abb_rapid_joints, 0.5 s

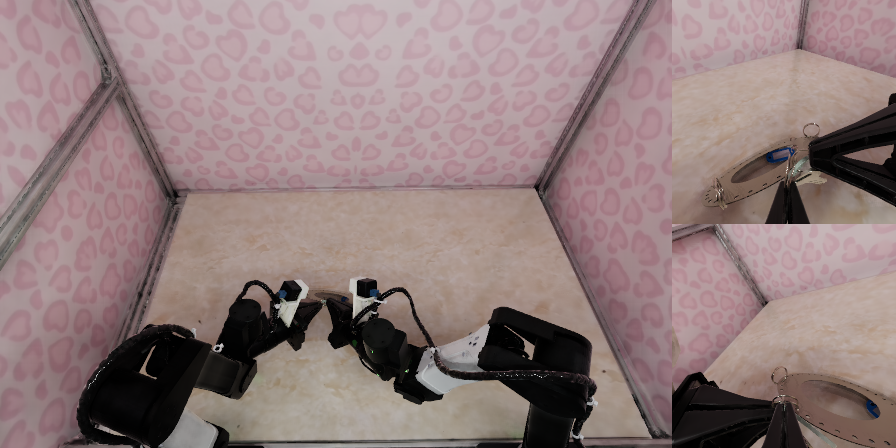R joints 61 107 39 57 25 32, 283 73 129, 79 59 -18, 46 -76 -45, 1. L joints -20 88 12 60 31 3, 288 108 104, 60 -76 -24, -77 -63 10, 2. Camera -123 56 879, 64 1 -77, -1 -100 -1
T_ROB_R: MoveAbsJ [61.5,106.7,38.9,56.7,25.0,32.0], vmax, fine, tool0;
T_ROB_R: g_MoveTo 1.4;
T_ROB_L: MoveAbsJ [-19.5,87.9,11.7,60.2,31.4,3.2], vmax, fine, tool0;
T_ROB_L: g_MoveTo 2.3;

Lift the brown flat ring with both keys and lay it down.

T_ROB_R: MoveAbsJ [62.4,114.4,36.9,75.9,28.6,7.6], vmax, fine, tool0;
T_ROB_R: g_MoveTo 0.0;
T_ROB_L: MoveAbsJ [-20.9,86.0,13.1,55.5,29.7,8.6], vmax, fine, tool0;
T_ROB_L: g_MoveTo 0.0;
